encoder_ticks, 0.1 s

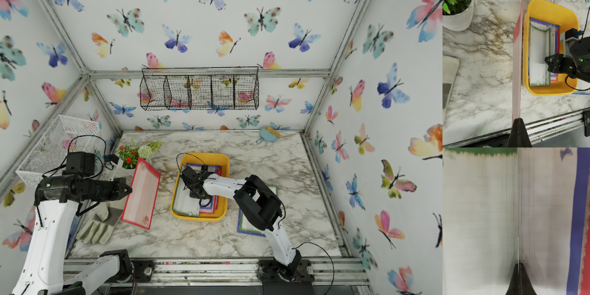R joints 51 122 85 -35 13 54, 317 32 31, 36 10 -93, -6 -99 -13, 1. L joints 6 61 74 -79 23 0, 209 263 270, 42 -33 -85, -6 -94 34, 1. Camera -120 -65 901, 63 0 -77, -1 -100 -1
2634,3437,3016,1646,2194,2658,1,2118,2744,2895,1144,2304,2051,1

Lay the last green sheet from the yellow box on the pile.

2627,3411,3000,1652,2203,2654,0,2118,2744,2895,1144,2304,2051,0
